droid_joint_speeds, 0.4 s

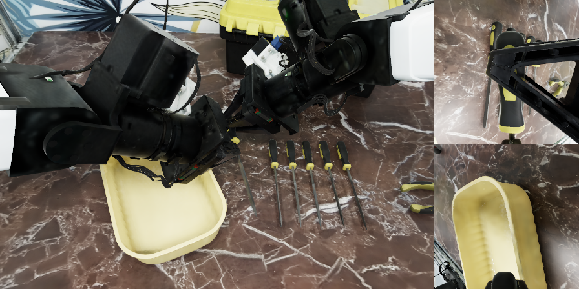R joints 30 97 67 -25 -33 37, 317 -16 129, 12 72 -69, 11 -70 -71, 15. L joints -48 84 53 -12 7 -69, 258 -18 136, 37 -63 -68, 13 -69 71, 3. Camera -9 -10 481, 63 3 -78, 3 -100 -1

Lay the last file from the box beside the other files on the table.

[0.00, -0.01, -0.01, 0.02, 0.01, 0.01, 1.00, 0.00, -0.01, 0.00, 0.00, 0.00, 0.01, 0.73]
